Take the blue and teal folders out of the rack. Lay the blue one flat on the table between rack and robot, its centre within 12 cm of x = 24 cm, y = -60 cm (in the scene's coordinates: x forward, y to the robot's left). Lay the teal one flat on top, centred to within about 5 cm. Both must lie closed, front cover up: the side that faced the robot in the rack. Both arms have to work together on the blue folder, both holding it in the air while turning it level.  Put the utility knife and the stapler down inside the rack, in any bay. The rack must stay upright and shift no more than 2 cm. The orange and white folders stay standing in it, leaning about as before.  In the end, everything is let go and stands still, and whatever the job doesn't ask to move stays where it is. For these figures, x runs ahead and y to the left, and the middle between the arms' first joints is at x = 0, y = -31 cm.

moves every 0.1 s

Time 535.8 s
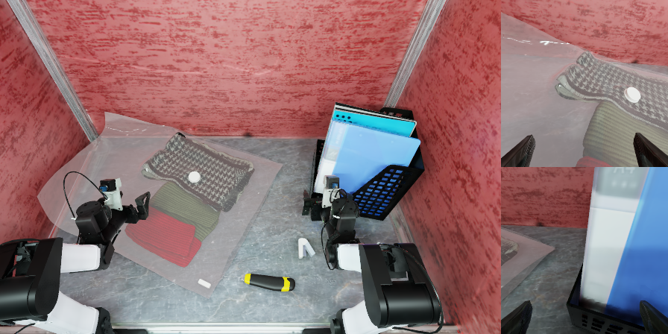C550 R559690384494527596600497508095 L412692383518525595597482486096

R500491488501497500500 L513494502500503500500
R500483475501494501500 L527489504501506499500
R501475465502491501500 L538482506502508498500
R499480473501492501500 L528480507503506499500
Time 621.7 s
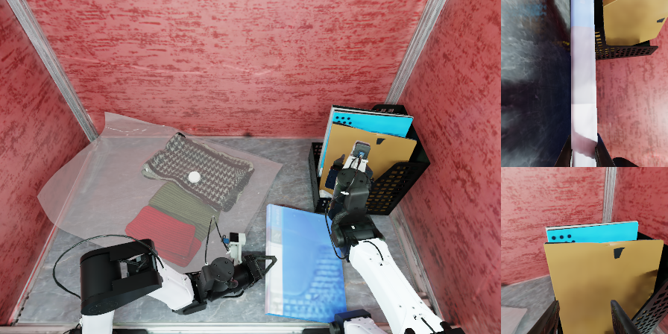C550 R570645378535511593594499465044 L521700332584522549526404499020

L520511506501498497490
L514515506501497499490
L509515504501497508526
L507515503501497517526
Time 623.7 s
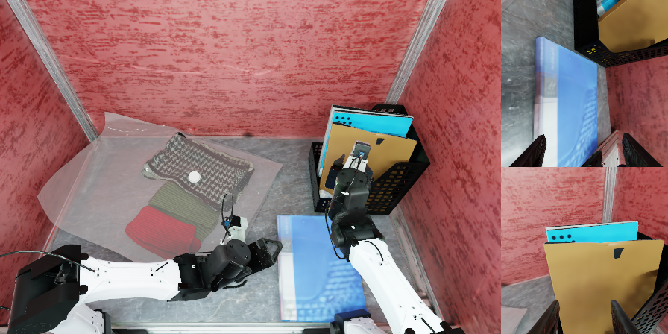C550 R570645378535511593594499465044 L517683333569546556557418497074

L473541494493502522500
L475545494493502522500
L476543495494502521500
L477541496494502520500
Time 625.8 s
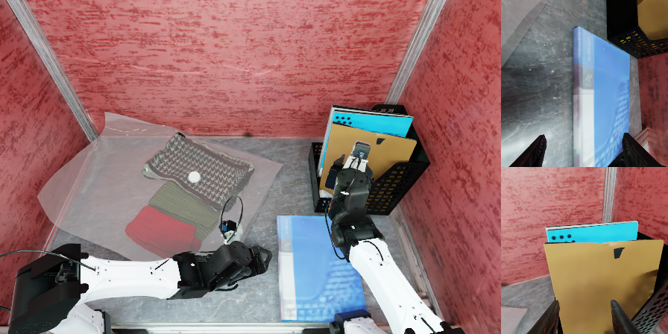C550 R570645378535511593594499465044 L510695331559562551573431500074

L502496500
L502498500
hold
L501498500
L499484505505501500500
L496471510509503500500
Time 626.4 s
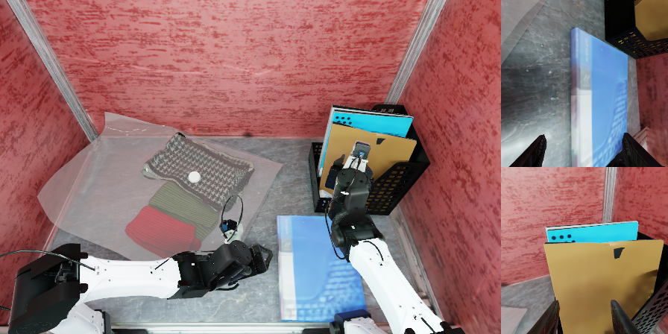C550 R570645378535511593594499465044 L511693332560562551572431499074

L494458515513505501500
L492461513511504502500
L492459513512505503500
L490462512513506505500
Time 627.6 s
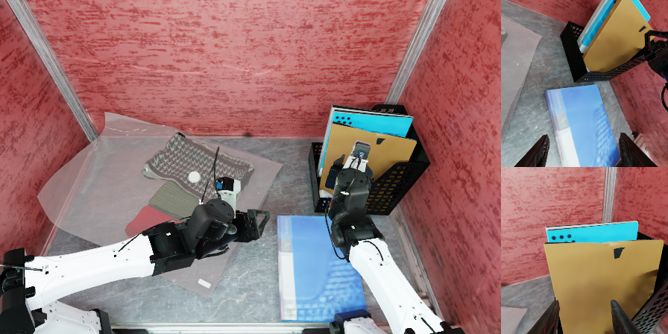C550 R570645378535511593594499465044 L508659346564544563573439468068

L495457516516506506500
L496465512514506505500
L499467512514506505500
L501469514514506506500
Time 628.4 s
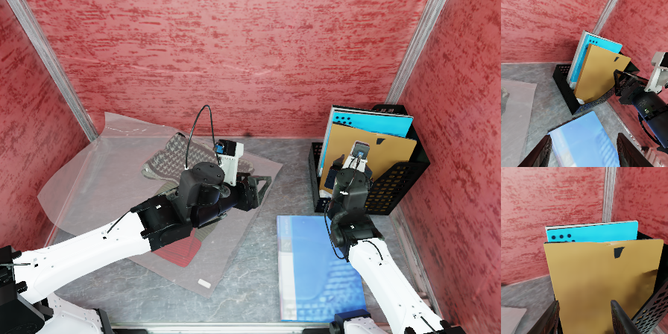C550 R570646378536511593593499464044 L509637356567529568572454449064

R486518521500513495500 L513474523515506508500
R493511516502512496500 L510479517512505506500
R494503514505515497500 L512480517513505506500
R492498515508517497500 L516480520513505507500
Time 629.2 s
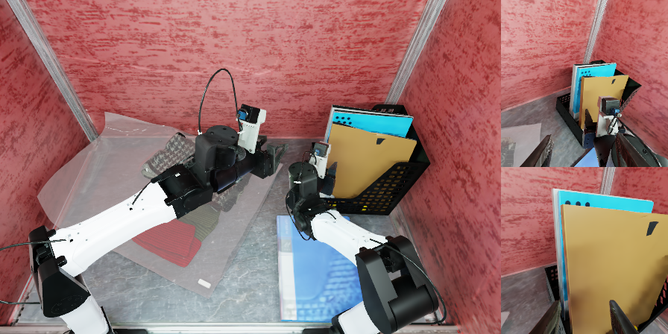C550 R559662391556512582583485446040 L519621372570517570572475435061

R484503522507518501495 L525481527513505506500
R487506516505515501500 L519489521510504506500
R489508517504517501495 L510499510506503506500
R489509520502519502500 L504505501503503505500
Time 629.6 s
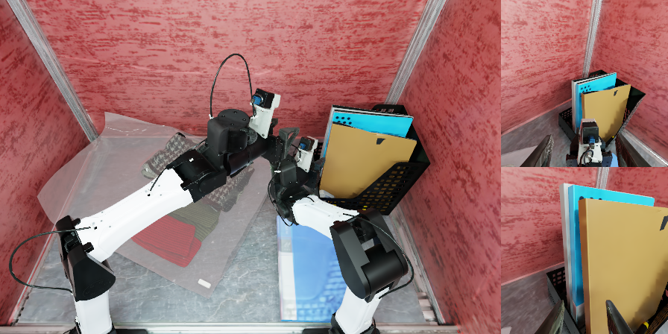C550 R554665397564510576577485437035 L525616379571512570571483431061

R486512523501519502500 L501504499502502503500
R489518525497520502500 L501503499501502502500
R495520525493522501500 L501503499
R500516518493519500500 L501503499
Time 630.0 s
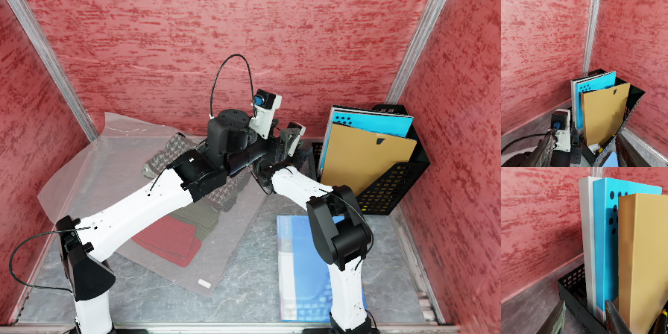C550 R547667411576514563565492424033 L525617378571513569570485430061

R511516510491517499500 L500503500
R519515504489516497500 L500503500
R523511506490516497500 L500503500
R522509501491513496500 L500503500
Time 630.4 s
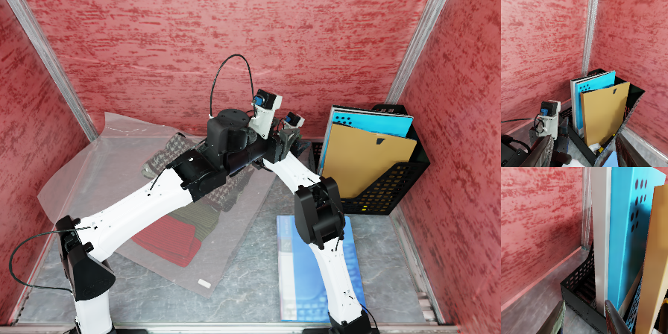C550 R548668418582520554556491418033 L525617378572513568570486430061

R522510493491510495500 L500503500
R521510487491507494500 L500503500
R518507490494505494500
R517506495497505495500
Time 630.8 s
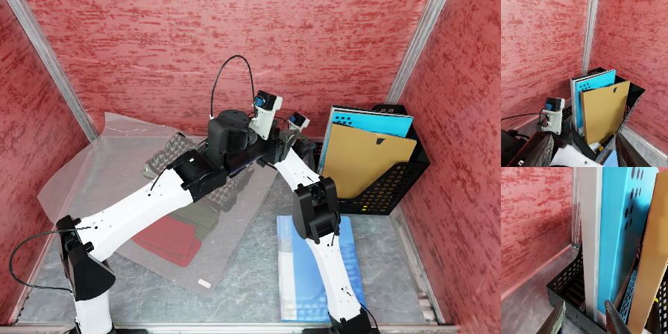C550 R553671417586523546550485415033 L525618378572514568570486430061

R516506496498504496500
R515502497499504496500
R514503497499504496500
R511498498501503497500
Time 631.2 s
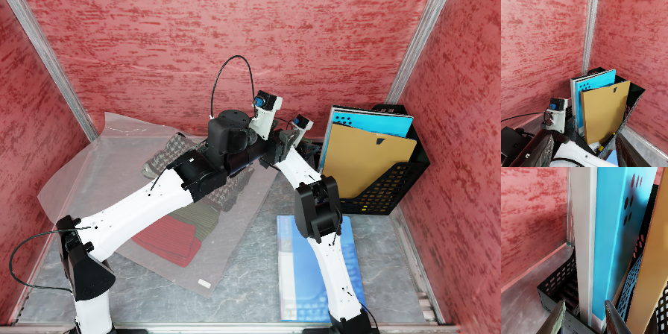C550 R556673417587523544548483414033 L525618378572514568570486430061

R509497498501503497500
R507497498501502497500
R506495498501502497500
R505495498501502497500
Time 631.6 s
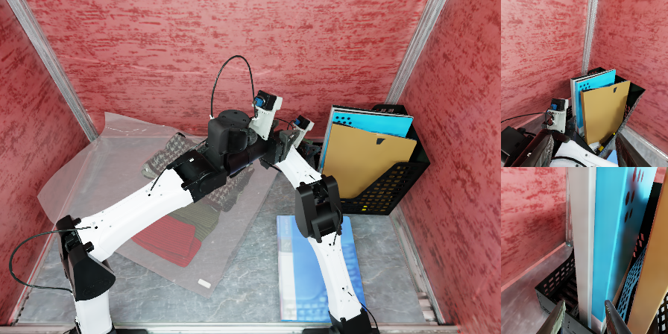C550 R557674417587523543547483414033 L525618378572514568570486430061

R506494498501502497500
R505494498501502497500
R504494498501502497500
R502495498
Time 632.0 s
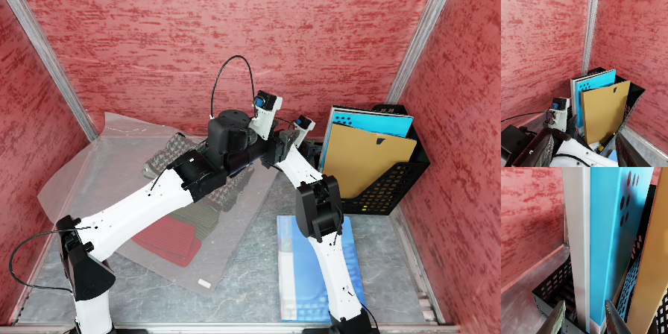C550 R558673416588521542546483413033 L525618378572514568570486430061

R501496499
hold
hold
R499502501
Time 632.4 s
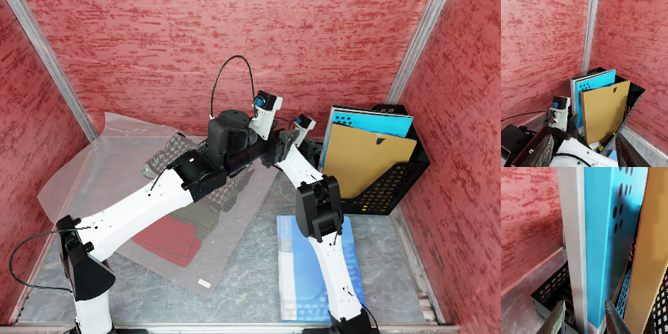C550 R558672416589520542545483412033 L525618378572514568570486430061

R499503501
R499503501
R499505501
R499505501
R499505501
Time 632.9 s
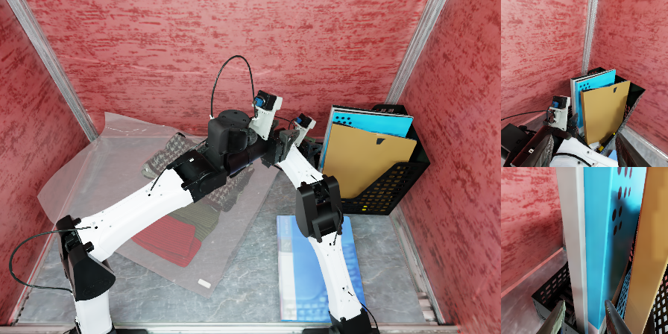C550 R558671416589520542545484412033 L525618378572514568570486430061

R499504501
R500502500
hold
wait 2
R507499500499499500500
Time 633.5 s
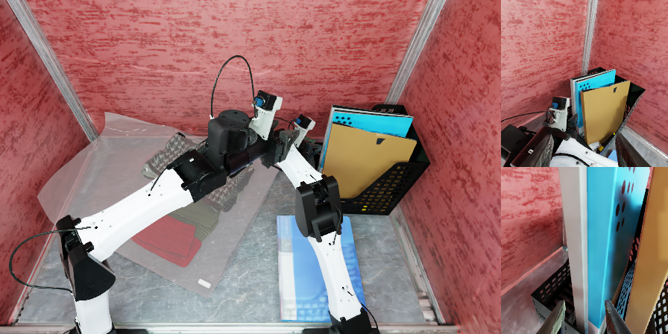C550 R558673416589520542545483412033 L525618378572514568570486430061

R515498500499498501500
R520497499500498500500
R520486500505498501500
R514483501509498502500
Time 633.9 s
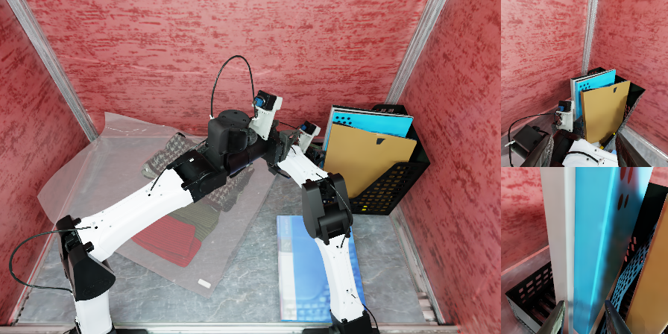C550 R565678414590519540544475414033 L525618378572514568570486430061

R508487501509497502500
R504493501508497501500
R505497500507498500500
R505496499507498500500
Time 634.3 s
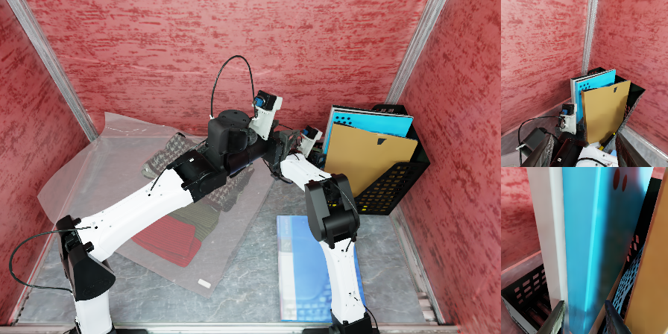C550 R566681413589517543546476415033 L525618378572514568570486430061

R505494497508499500500
R504487498508499500500
R504484498508500501500
R504484497508500501500
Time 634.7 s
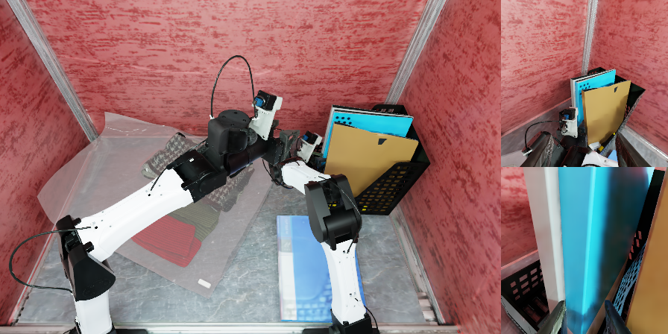C550 R567684412588516545547477415033 L525618378572514568570486430061

R504486496507501501500
R505488494506501501500
R505489493505501501500
R505491492505501501500
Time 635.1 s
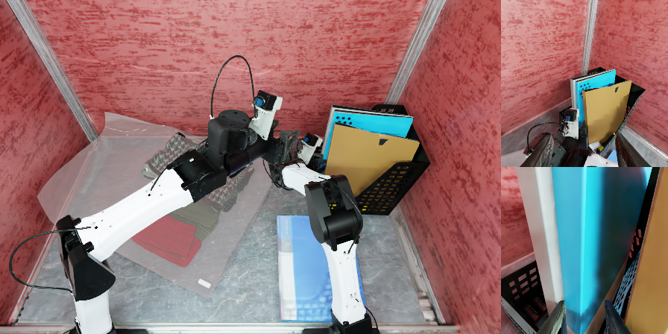C550 R567685411588515545547478415033 L525618378572514568570486430061

R505489493505501501500
R504487495505501501500
R504485496505501501500
R504485497505501501500
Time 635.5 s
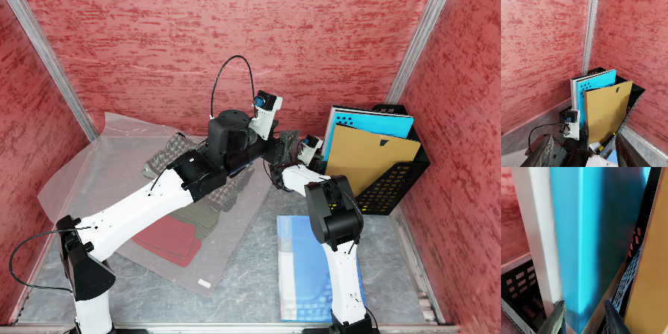C550 R567686411588515545547478415033 L525618378572514568570486430061

R504485497505501501500
R504485497505501501500
R503486498504501501500
R503488499504501500500
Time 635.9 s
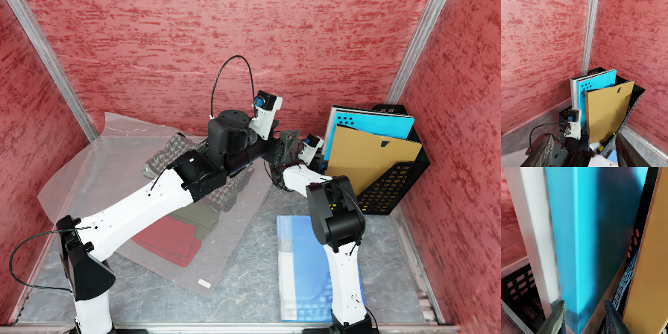C550 R567684410588515545548480414033 L525618378572514568570486430061

R503491499
R503496499
R502498499
R502499499
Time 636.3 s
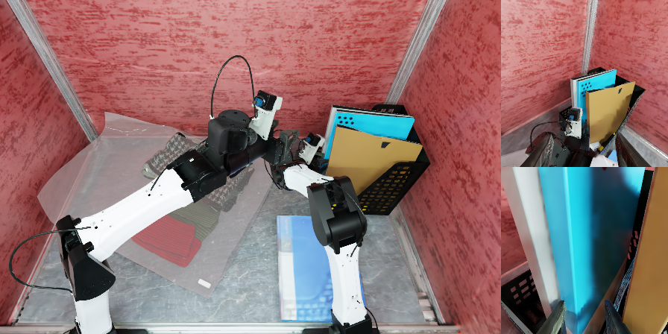C550 R567682410588514546548483414033 L525618378572514568570486430061

R502499499
R502500499
R502500499
R502500499
R502500499
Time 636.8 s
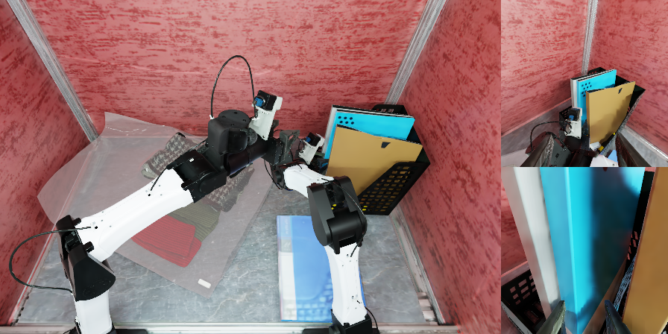C550 R567682410588514545547482414033 L525618378572514568570486430061

R502500499
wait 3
R500498501
R499495502
R499491505
R500487507
R500485509
R500486509
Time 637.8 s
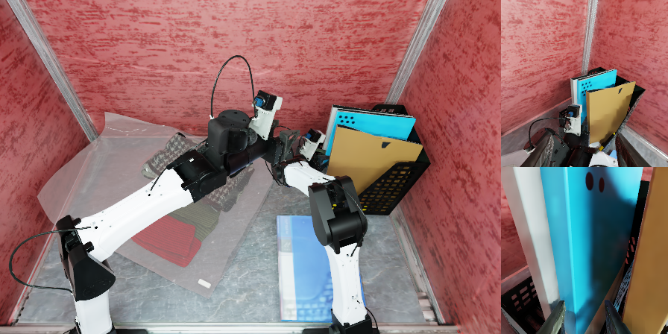C550 R568678411589513544546483413033 L525618378572514568570486430061

R499491508
R498495506
R498498505
R498500505
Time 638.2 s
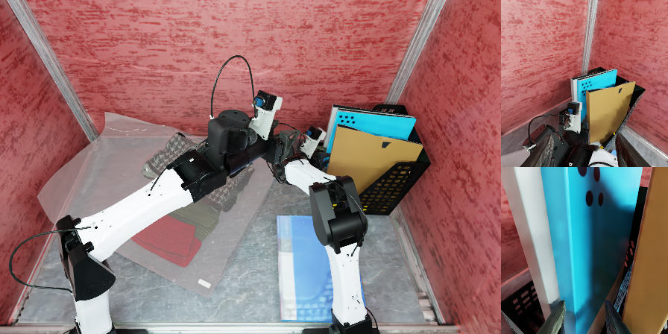C550 R568677412589512544546482413033 L525618378572514568570486430061

R498500505
R498499505
R498500505
R498502504
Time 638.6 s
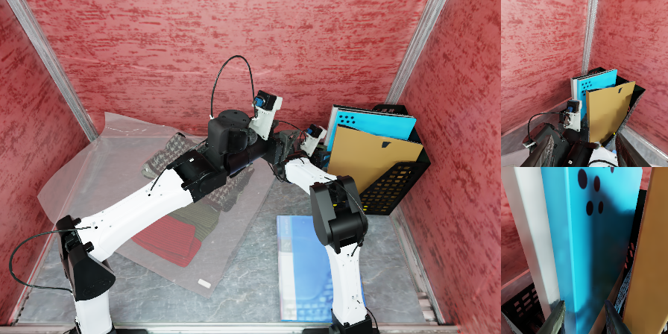C550 R568675412589512544545483413033 L525618378572514568570486430061

R497504503
R497506502
R497506502
R497506502
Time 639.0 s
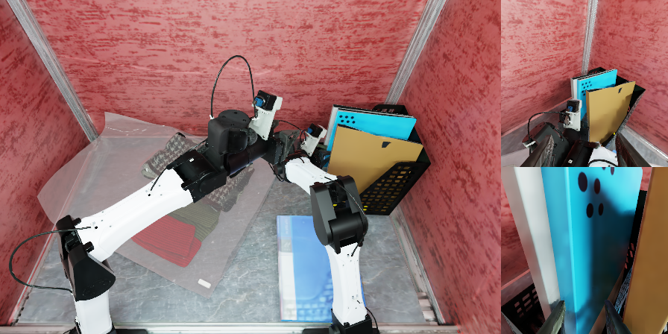C550 R568675412589512544545482413033 L525618378572514568570486430061

R497505502
R496503503
R496501504
R496502505
R498504506
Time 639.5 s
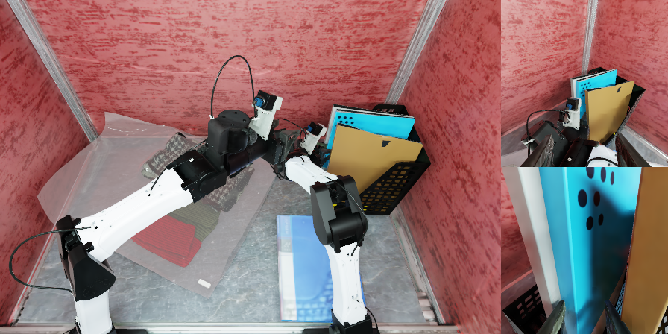C550 R568674413589513544546483413033 L525618378572514568570486430061

R498508505
R499511504
R500513503
R501515501
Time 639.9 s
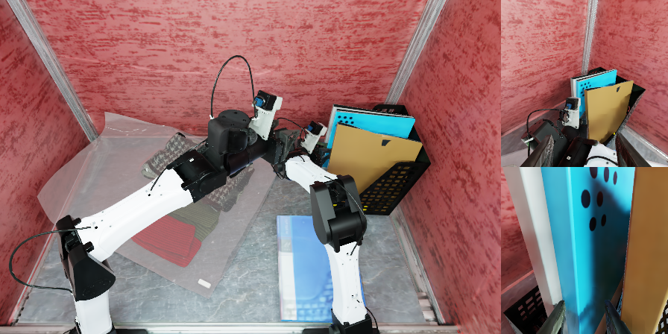C550 R569674414589513544546483413033 L525618378572514568570486430061

R501515500
R500515500
R500514499497499500500
R500514499497499500500
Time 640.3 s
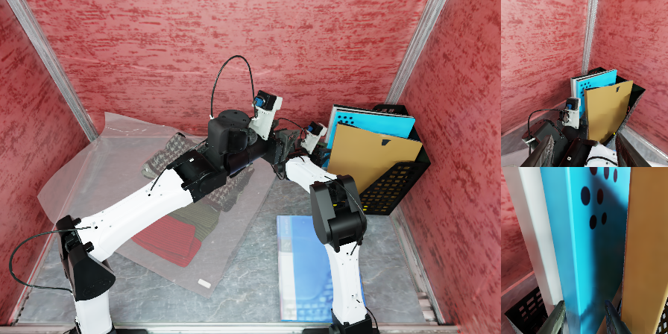C550 R569675414589512544546484412033 L525618378572514568570486430061

R500514499497499500500
R500514499497499500500
R500513499497499500500
R500510499497499500500
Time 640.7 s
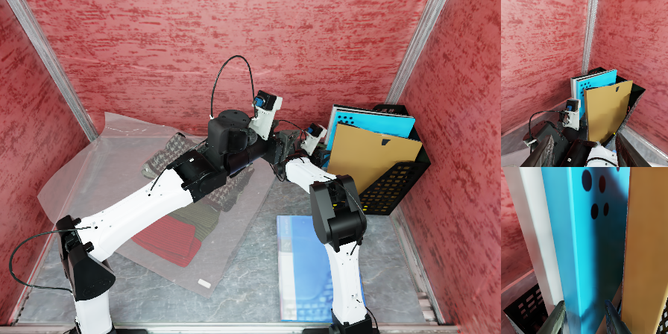C550 R569677414589513545546484413033 L525618378572514568570486430061

R500507500
R500503500
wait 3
R501503500
R502507500
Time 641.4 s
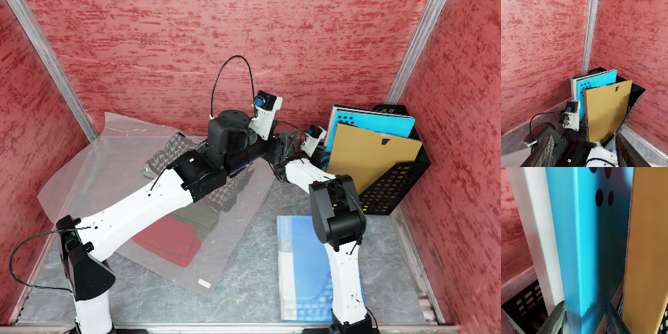C550 R569678414588514545547483413033 L525618378572514568570486430061

R503509499
R503510498
R504510498
R504509497
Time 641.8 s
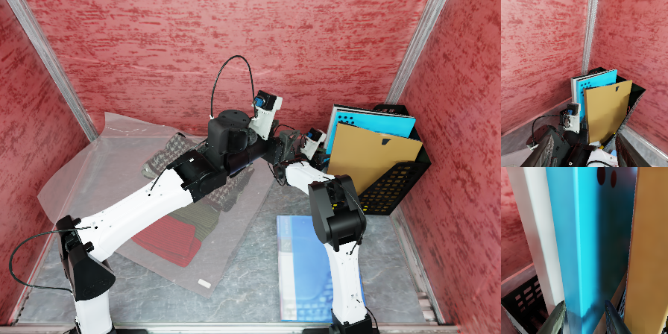C550 R569681414588514546548483414033 L525618378572514568570486430061

R504509496
R505507496
R505505496
R504502497
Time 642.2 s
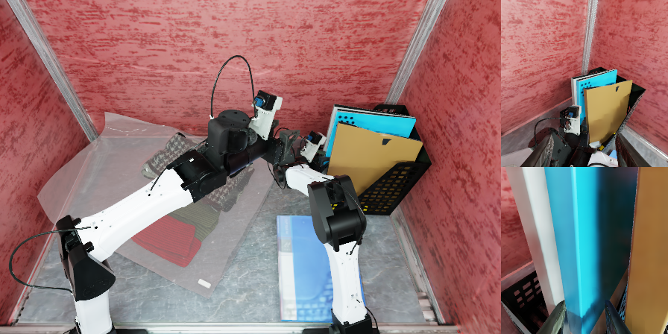C550 R569683413588514546548484414033 L525618378572514568570486430061

R504500498
R504500498
R504500498
R504500498
R504500498
R504500498
R504500498
R504500498
R504500498
R503500498
R503500498
R503500498
R503500498
R503500498
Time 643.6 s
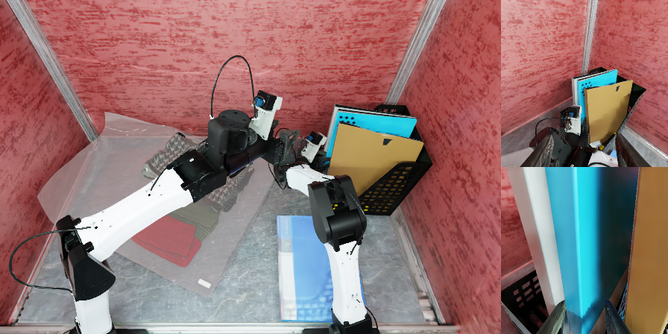C550 R570683413588514546548483414033 L525618378572514568570486430061

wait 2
R498499500
R498499500
R498499500
R498499500
R498499500
R498499500
R498499500
R498499500
R498499501
R498500502
R498500503500500500507
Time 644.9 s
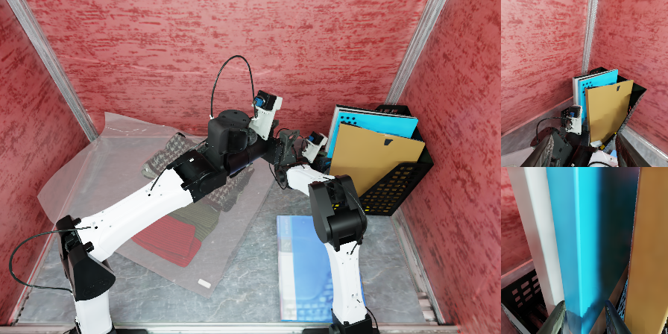C550 R570684413588514545547482413034 L525618378572514568570486430061

R499501504500500500507
R499502506
R498500509502499502500
R498501510502498502500
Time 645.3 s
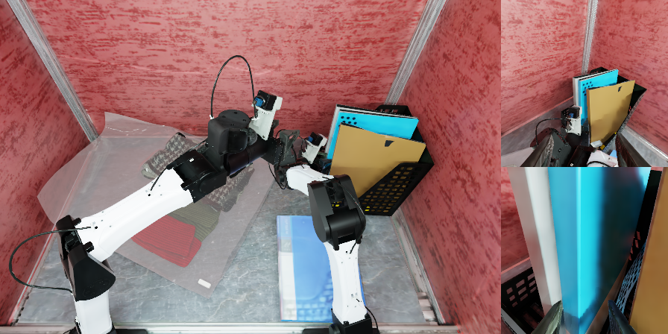C550 R571684412589513543545479413039 L525618378572514568570486430061

R499501511502498502500
R499501510503498503500
R498501510503498503500
R498500510503497504500
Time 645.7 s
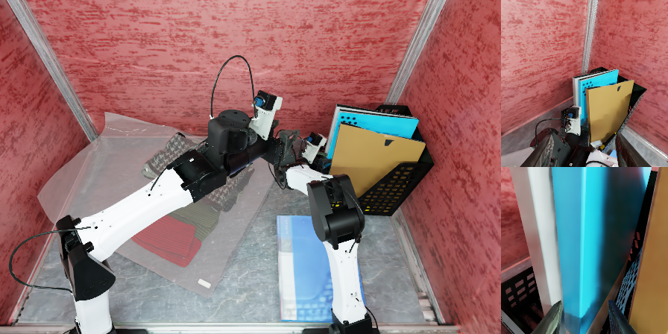C550 R571685412590512542544478413039 L525618378572514568570486430061

R498500510503497504500
R497498510504497504500
R494496509504496504500
R493496509504496504500
R494496509504497504500
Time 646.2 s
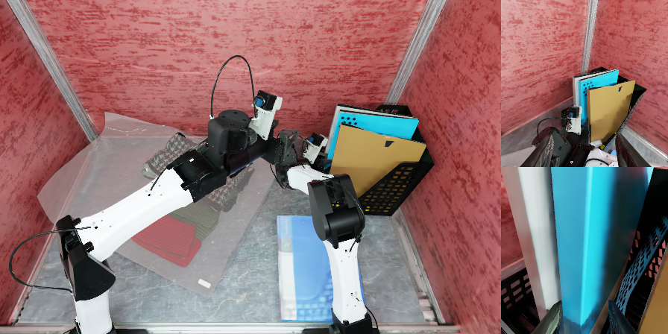C550 R572686413590513542543477413039 L525618378572514568570486430061

R494496508504497504500
R494497507504497503500
R495500503502498502500
R495501502
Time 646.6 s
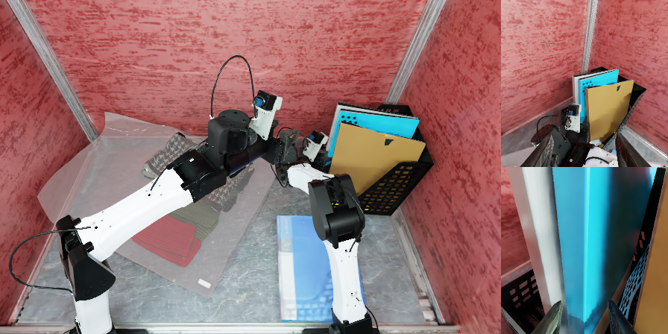C550 R572685415589513543545481413039 L525618378572514568570486430061

R496501501
R497501500
R497501500
R498501500
hold
R500502500500500500494
R501503501500500500494
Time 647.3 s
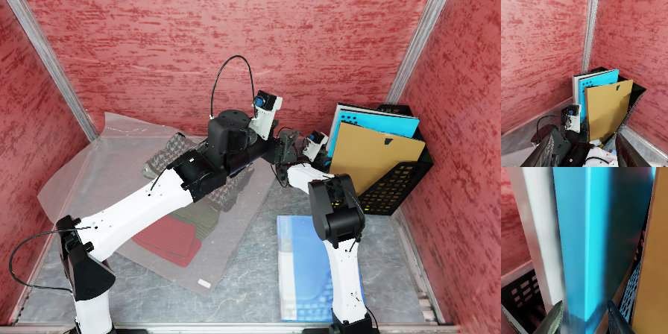C550 R572685415589514544546482413035 L525618378572514568570486430061

R503505501
R505506500
R504506500
R506509499
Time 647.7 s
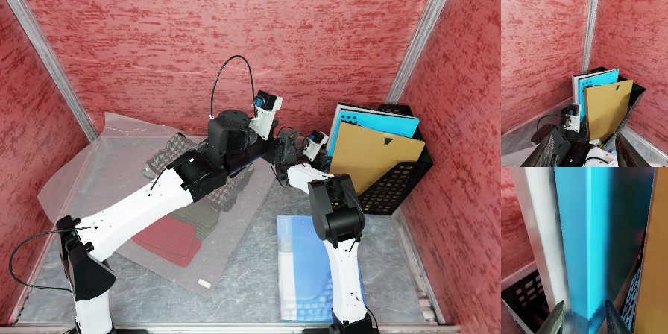C550 R571685416588514545547485413033 L525618378572514568570486430061

R508511498
R508512497497500498500
R508512496496501498500
R508511496495501498500
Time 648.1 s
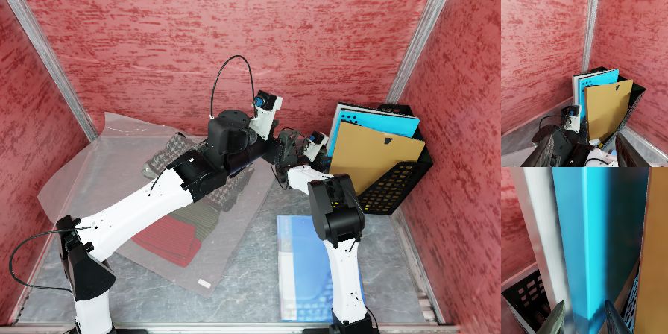C550 R571685416588513546548487413033 L525618378572514568570486430061

R508510496495501498500
R508510496495501498500
R508510496495501498500
R508509496495501498500
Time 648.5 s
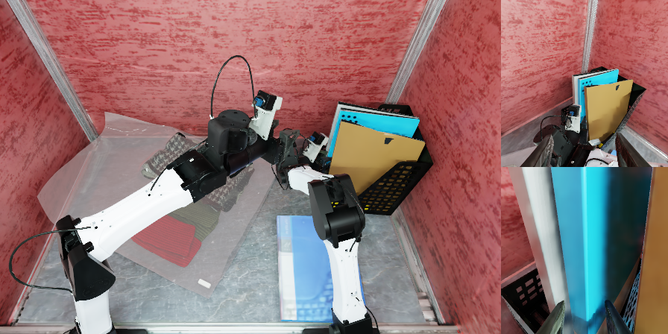C550 R572686416588514546548486413033 L525618378572514568570486430061

R506507496496502498500
R504505497497501498500
R502502498
R501501498
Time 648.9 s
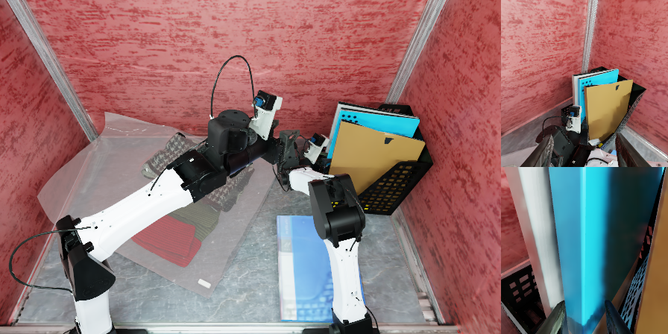C550 R573688416588514546548482414033 L525618378572514568570486430061

R501499498
R501499498
R501499498
R501499498
